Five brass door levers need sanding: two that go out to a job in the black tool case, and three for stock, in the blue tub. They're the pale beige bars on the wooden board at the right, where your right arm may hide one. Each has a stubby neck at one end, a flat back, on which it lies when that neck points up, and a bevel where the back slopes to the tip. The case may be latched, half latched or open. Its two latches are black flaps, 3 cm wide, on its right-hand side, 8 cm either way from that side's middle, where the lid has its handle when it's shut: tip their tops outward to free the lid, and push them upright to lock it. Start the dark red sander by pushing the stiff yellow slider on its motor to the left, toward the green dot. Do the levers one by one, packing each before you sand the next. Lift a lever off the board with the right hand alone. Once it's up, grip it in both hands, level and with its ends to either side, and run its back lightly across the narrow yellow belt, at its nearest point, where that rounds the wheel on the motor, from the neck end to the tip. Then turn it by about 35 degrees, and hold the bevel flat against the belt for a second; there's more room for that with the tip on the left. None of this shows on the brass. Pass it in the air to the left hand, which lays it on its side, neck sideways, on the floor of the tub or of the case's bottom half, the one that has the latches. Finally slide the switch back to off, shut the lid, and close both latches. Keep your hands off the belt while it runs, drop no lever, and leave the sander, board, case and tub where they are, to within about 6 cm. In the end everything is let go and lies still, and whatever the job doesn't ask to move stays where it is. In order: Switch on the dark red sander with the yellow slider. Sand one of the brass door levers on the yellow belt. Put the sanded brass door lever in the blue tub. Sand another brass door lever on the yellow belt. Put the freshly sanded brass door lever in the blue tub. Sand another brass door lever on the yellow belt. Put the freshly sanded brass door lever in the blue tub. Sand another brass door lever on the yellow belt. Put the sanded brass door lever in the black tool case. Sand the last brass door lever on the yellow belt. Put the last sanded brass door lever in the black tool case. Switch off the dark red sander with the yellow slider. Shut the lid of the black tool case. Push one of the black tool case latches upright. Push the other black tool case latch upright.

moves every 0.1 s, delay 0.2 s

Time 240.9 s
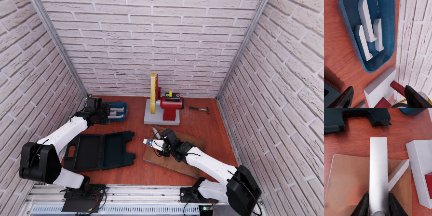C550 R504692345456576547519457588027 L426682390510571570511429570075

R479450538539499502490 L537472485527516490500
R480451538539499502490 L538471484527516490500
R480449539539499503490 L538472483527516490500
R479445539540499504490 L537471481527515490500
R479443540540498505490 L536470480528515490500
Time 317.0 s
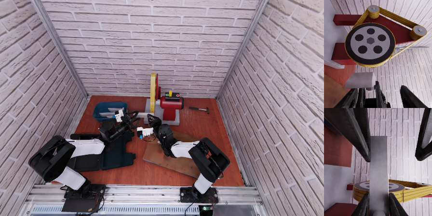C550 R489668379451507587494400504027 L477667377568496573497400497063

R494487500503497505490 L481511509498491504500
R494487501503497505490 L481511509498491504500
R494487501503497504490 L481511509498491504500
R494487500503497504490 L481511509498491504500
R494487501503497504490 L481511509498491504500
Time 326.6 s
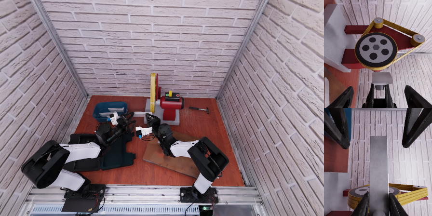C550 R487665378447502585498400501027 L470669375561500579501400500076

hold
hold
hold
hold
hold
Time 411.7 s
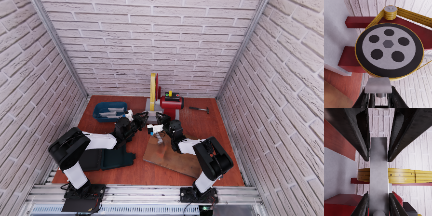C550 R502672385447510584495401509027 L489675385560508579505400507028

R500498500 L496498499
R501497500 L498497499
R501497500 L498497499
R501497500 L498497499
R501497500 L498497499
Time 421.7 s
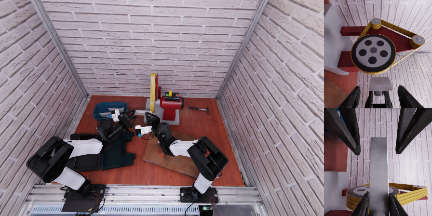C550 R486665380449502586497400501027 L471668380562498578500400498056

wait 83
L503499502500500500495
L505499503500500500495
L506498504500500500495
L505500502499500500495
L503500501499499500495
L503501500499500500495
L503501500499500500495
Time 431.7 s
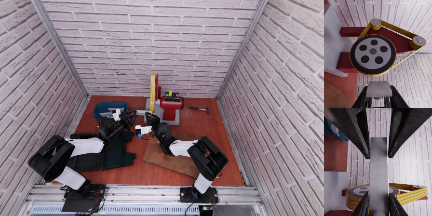C550 R486665380449502586497400501027 L472667382562499579501400498029

L500500500500500500495
L500500500500500500495
L500500500500500500509
L500500500
hold
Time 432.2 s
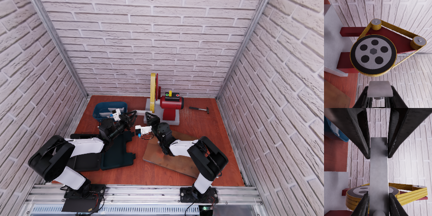C550 R486665380449502586497400501027 L472668382562499579501400498027

hold
hold
hold
hold
hold
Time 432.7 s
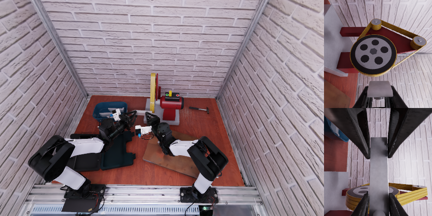C550 R486665380449502586497400501027 L472668382562499579501400498027

hold
hold
hold
hold
hold
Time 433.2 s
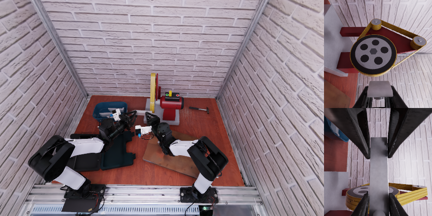C550 R486665380449502586497400501027 L472668382562499579501400498027

hold
hold
hold
hold
hold
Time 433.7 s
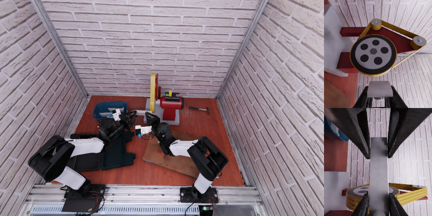C550 R486665380449502586497400501027 L472668382562499579501400498027

hold
hold
hold
hold
hold
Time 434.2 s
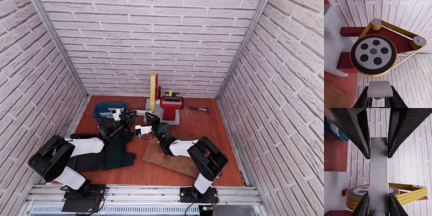C550 R486665380449502586497400501027 L472668382562499579501400498027

hold
hold
hold
hold
hold
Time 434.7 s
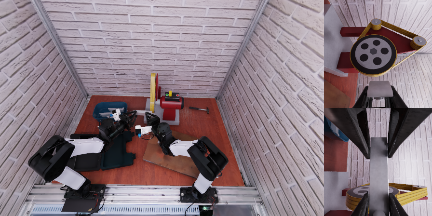C550 R486665380449502586497400501027 L472668382562499579501400498027

hold
hold
hold
hold
hold
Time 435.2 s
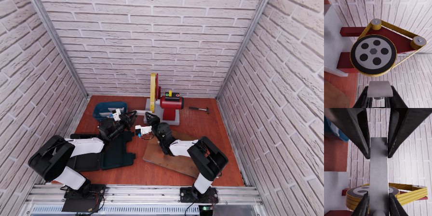C550 R486665380449502586497400501027 L472668382562499579501400498027

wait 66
R499500504 L500500503
R499500507 L500500507
R499500511500499499490 L500501510500499500500
R498501514 L500501512
R496503514 L499503513
R495504514 L499504513
R496504513 L500504512
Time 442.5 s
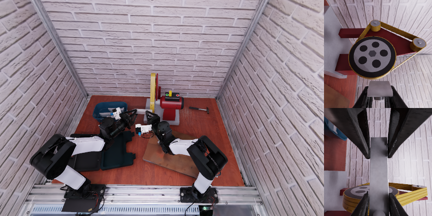C550 R486664382449502586497400500027 L472667384561499579500400498027

R497504512 L500504511
R501504508 L504504507
R504504504 L508504503499500499500
R507504501 L511504500
R510501500 L512501500
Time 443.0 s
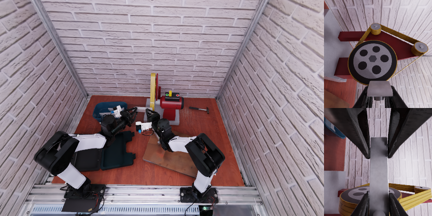C550 R487664386449502586497400501027 L472668388560499580500400499027

R500500500500500500490 L500500500500500500500
R500500500 L500500500500500500500
R499498500
R501498501 L502499498
L501499499
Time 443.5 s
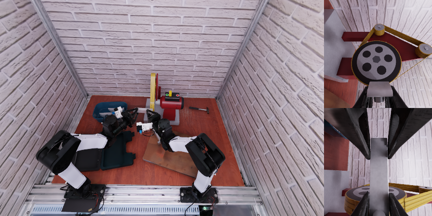C550 R487666386449505586496400503027 L473670388559501581501400501027

hold
hold
R500498501 L501499499
L501499499
L501499499
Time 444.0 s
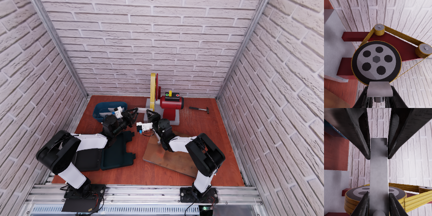C550 R487666386449505586496400503027 L473670388559501581501400501027

L501499499
hold
hold
hold
hold
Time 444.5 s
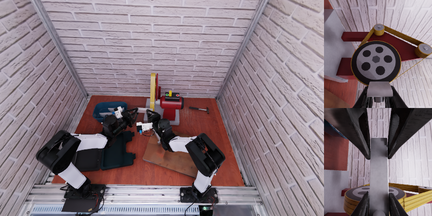C550 R487666386449504586496400503027 L473669388559501581500400501027

hold
hold
hold
hold
hold
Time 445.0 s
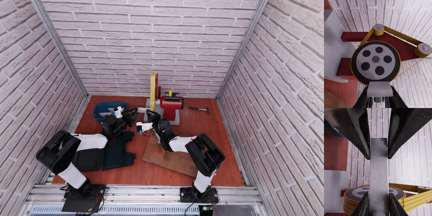C550 R487666386449504586496400502027 L473669388559501581501400500027

hold
hold
hold
hold
hold
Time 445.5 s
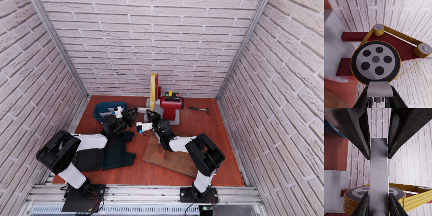C550 R487666386449504586496400502027 L473669388559501581501400500027

hold
hold
hold
hold
hold
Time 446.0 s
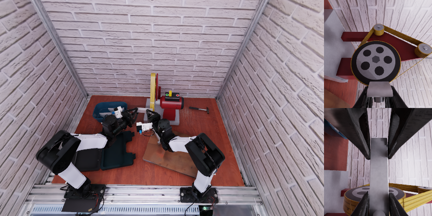C550 R487666386449504586496400502027 L473669388559501581501400500027

hold
hold
hold
hold
hold
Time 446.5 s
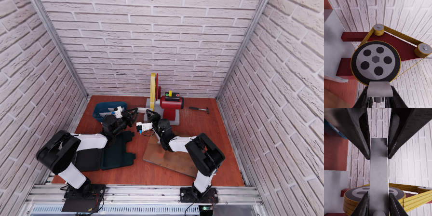C550 R487666386449504586496400502027 L473669388559501581501400500027

R504498501500498500490 L503498499500498500500
R507496502500496500490 L506496498501495500500
R508496500501494501490 L509496498501495500500
R511494500502494501490 L511494498502495500500
R514491499503496500490 L514490498503497500500
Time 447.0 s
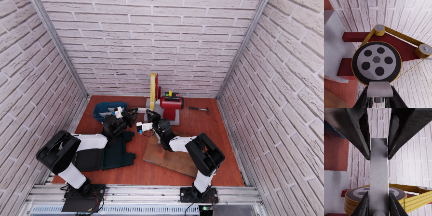C550 R487666386448504585496400503027 L473670388558501581501400501027

R500500500500500500490 L500500500500500500500
R500500500 L500500500500500500500
hold
R503499502
hold
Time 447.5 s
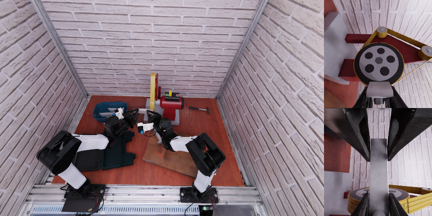C550 R487667386445506583497400505027 L474671388554503584501400503027

hold
hold
hold
hold
hold
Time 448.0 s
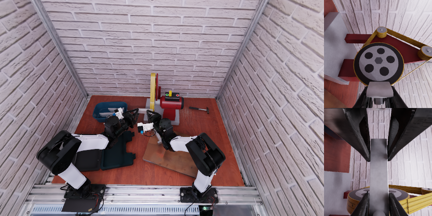C550 R487667386445506583497400505027 L474671388554503584501400503027

hold
hold
hold
hold
hold
